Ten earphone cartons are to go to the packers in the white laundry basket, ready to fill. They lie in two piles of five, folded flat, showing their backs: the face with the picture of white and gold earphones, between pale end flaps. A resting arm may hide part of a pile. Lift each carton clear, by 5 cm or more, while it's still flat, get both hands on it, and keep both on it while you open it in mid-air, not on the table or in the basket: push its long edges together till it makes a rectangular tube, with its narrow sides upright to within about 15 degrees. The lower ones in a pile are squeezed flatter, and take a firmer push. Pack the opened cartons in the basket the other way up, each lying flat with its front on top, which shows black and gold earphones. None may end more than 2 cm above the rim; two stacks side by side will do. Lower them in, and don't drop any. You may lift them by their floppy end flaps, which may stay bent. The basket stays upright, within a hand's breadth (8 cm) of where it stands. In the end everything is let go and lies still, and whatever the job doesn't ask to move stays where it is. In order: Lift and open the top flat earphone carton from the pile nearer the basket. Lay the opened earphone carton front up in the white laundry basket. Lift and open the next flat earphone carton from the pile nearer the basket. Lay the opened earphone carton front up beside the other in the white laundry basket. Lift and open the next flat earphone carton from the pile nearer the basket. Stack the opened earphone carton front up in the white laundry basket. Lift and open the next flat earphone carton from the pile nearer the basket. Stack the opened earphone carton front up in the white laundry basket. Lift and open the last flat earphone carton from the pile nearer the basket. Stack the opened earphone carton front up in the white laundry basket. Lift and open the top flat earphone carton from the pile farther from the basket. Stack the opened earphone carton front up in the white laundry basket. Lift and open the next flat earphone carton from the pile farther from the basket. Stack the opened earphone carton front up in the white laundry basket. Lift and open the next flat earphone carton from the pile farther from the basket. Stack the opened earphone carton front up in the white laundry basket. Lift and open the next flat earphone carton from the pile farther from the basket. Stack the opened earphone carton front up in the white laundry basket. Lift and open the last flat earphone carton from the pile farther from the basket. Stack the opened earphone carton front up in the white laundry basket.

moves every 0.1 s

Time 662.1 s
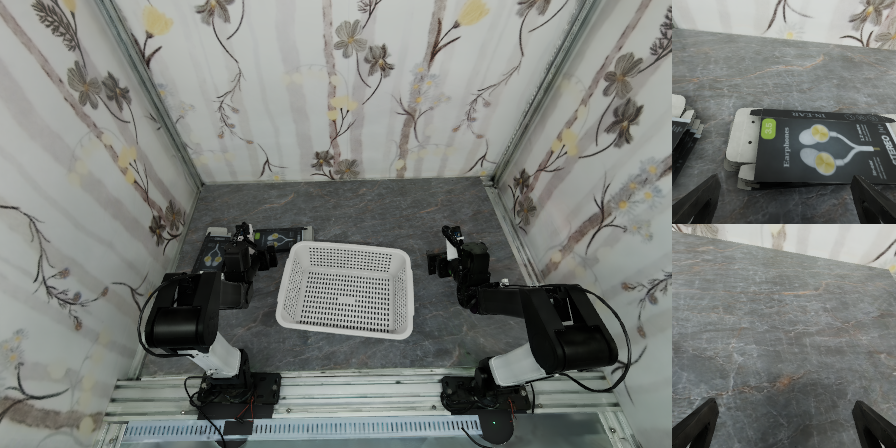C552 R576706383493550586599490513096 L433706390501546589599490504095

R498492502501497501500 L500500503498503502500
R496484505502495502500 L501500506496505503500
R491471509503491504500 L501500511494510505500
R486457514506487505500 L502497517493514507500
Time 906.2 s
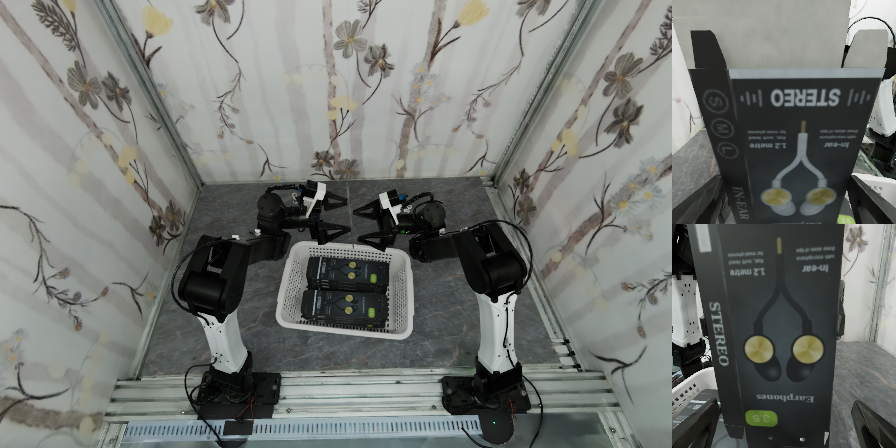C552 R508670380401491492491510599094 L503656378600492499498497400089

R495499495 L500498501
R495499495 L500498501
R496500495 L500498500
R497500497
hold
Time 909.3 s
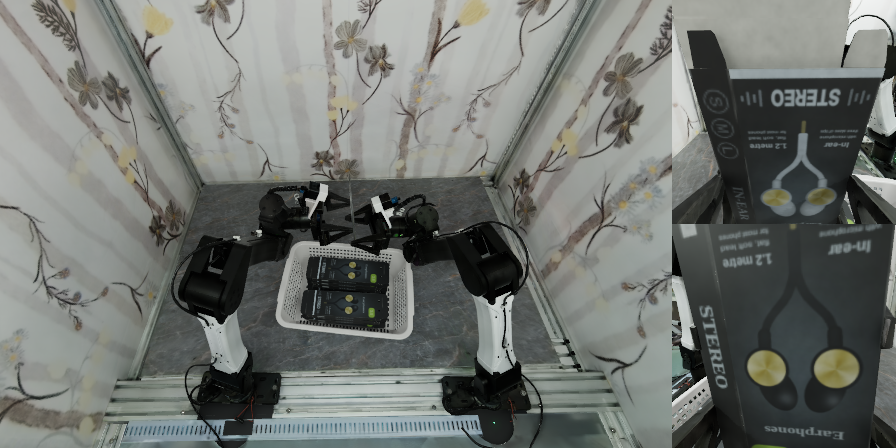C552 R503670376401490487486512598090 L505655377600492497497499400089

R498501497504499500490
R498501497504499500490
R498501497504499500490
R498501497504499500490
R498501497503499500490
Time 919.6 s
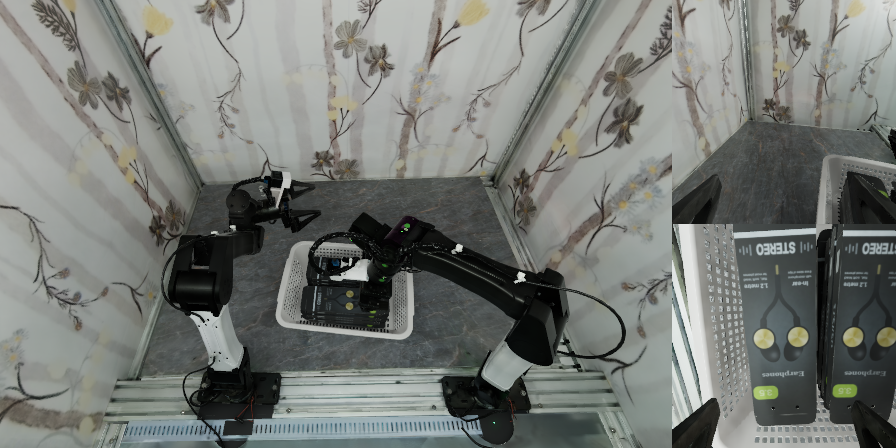C552 R512681337475597503513500599094 L482655392598491520520498402094

R495489499500498511500
R495489499500498511500
R495489501501498510500
R495490501501498509500
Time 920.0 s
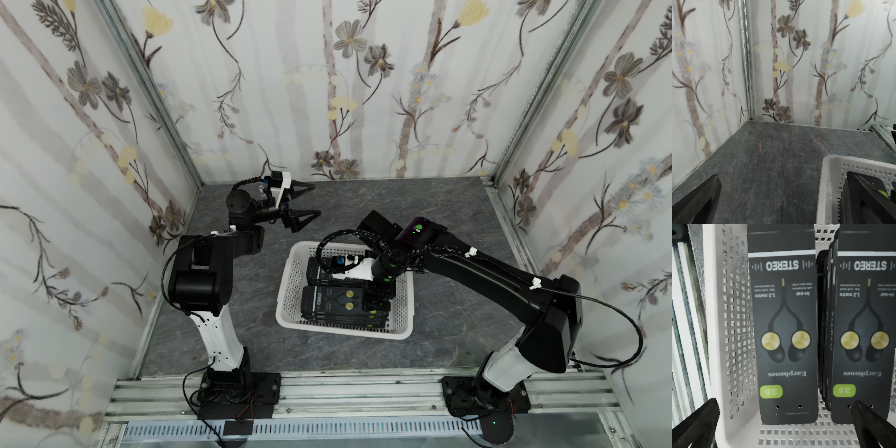C552 R512678336467594504512501599094 L482655392598491520520498402094

R495493502501499507500
R496496502500499505500
R497499503500499503500
R497500503
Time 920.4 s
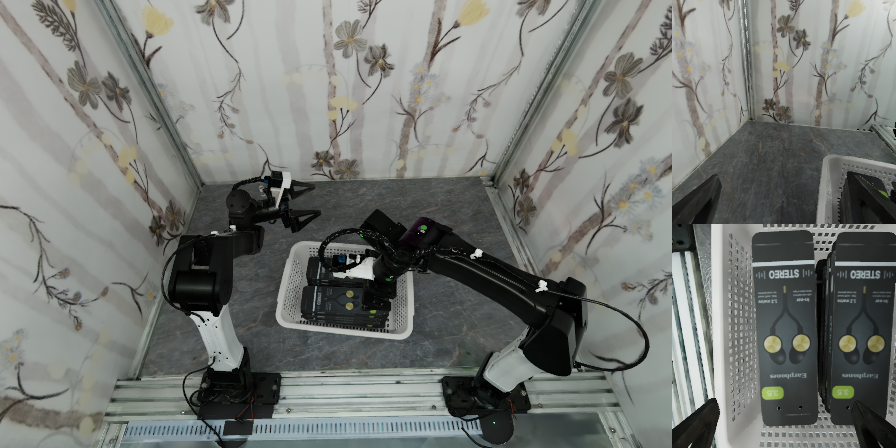C552 R511677336464593504512501599094 L482655392598491520520498402094

R498500503
R498499503
R498500503
R498500502
hold
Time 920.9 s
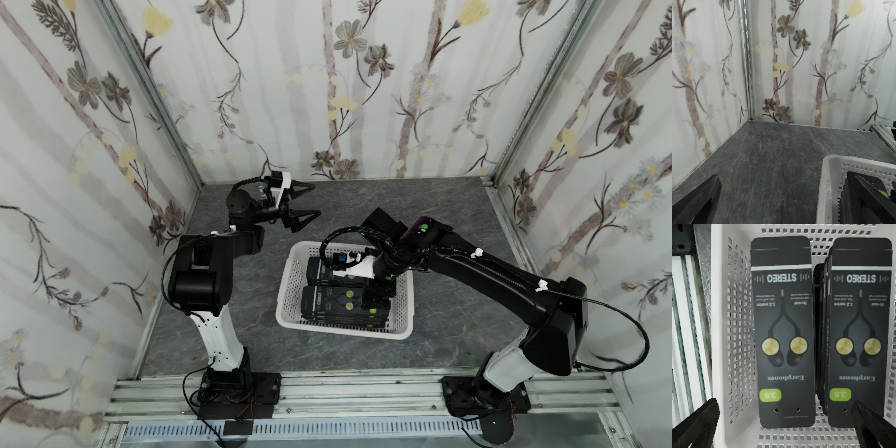C552 R511676336462593504511500599094 L482655392598491520520498402094

hold
hold
hold
hold
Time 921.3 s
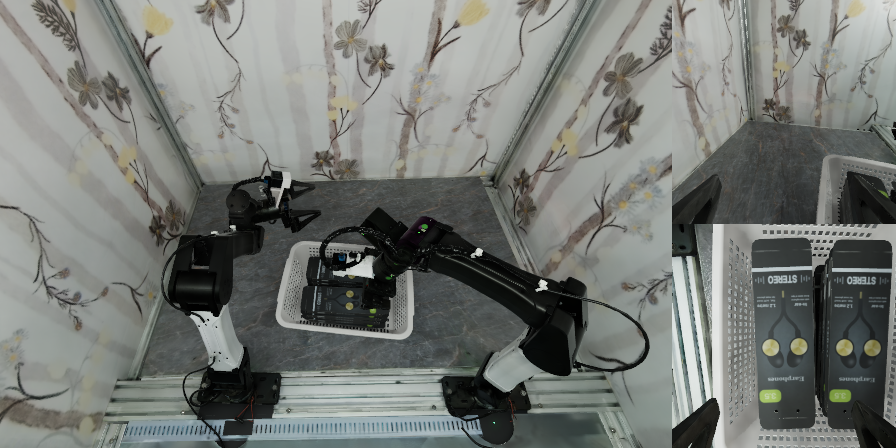C552 R511676336462592504511500599094 L482655392598491520520498402094

hold
hold
hold
hold
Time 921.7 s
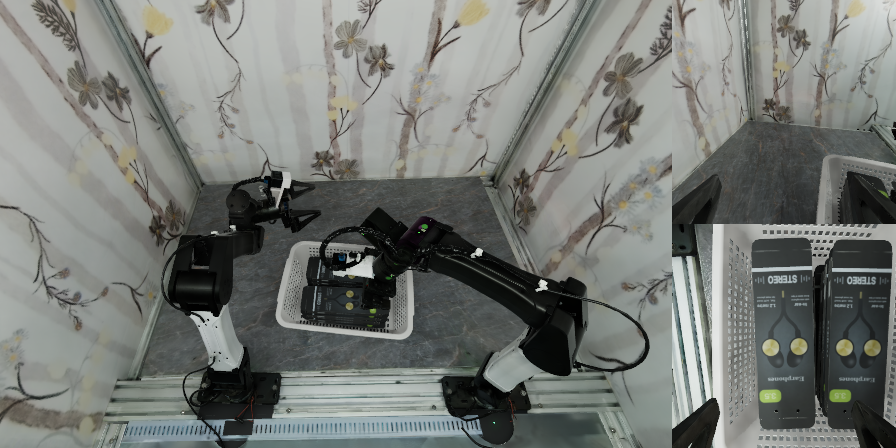C552 R511676336462592504511500599094 L482655392598491520520498402094

hold
hold
hold
hold
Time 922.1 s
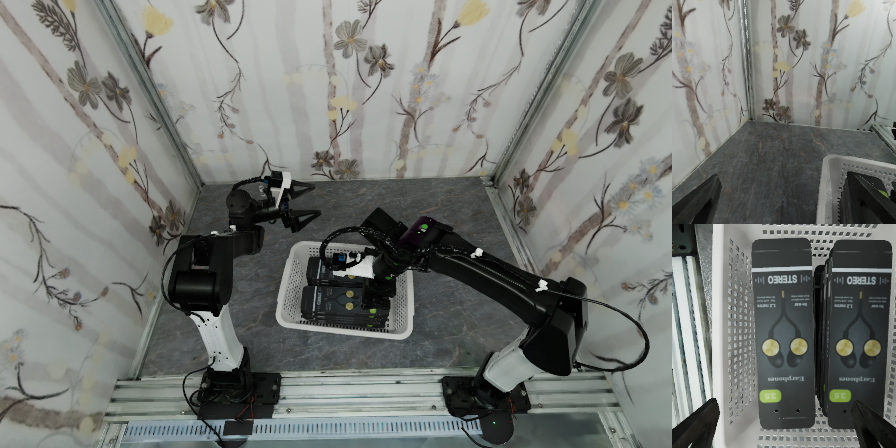C552 R511676336462592504511500599094 L482655392598491520520498402094

done
